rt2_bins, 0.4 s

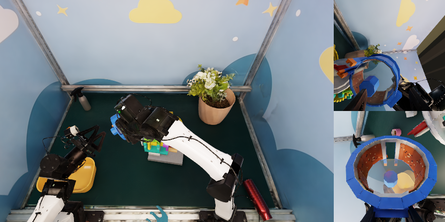R 261 100 328, 40 57 -72, -52 -50 -69, 38. L 264 202 299, 79 -58 18, -16 9 98, 61. Camera -117 -63 898, 63 0 -77, 0 -100 0

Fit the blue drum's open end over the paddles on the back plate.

0 133 130 148 143 116 124 255 135 121 131 128 128 127 93
